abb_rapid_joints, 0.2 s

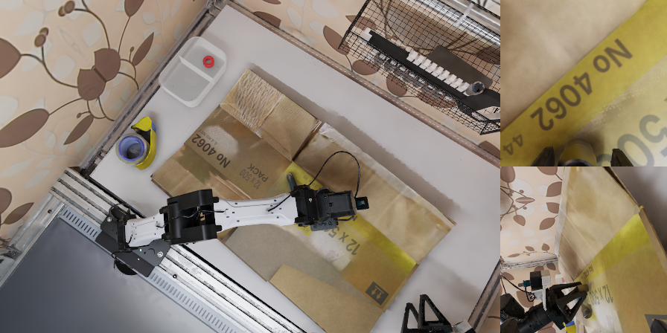R joints -56 84 40 -46 -69 0, 250 -391 130, 77 53 -35, -29 -19 -94, 92. L joints -50 131 105 -42 0 0, 343 -104 55, 25 -30 -92, -77 -64 0, 37. Camera 157 21 1065, 17 12 -98, 54 -84 -1
T_ROB_R: MoveAbsJ [-56.0,84.3,40.4,-46.3,-69.5,-0.4], vmax, fine, tool0;
T_ROB_R: g_MoveTo 91.6;
T_ROB_L: MoveAbsJ [-49.5,130.7,105.1,-41.6,0.3,-0.4], vmax, fine, tool0;
T_ROB_L: g_MoveTo 36.7;

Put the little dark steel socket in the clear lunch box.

T_ROB_L: MoveAbsJ [-49.3,130.9,104.4,-41.1,0.3,-0.1], vmax, fine, tool0;
T_ROB_L: g_MoveTo 25.8;
